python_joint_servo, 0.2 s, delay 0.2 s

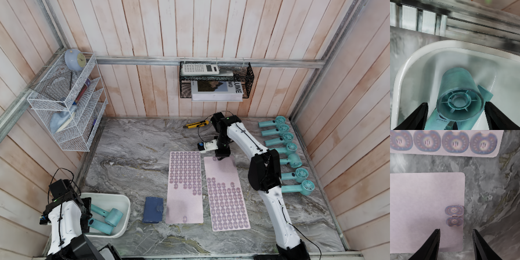R joints 23 148 138 -77 -2 -72, 468 -107 37, 2 6 -100, 100 6 3, 46. L joints 39 67 37 -46 -5 -61, 162 452 63, 14 22 -97, 97 16 17, 71. Camera -93 48 896, 64 -3 -76, -2 -100 3
right.servo_j([0.396, 2.591, 2.410, -1.343, -0.039, -1.251])
right.gripper.move(0.046)
left.servo_j([0.674, 1.161, 0.640, -0.802, -0.079, -1.066])
left.gripper.move(0.071)

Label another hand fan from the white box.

right.servo_j([0.395, 2.618, 2.410, -1.339, -0.031, -1.252])
left.servo_j([0.682, 1.250, 0.681, -0.794, -0.085, -1.074])
left.gripper.move(0.070)
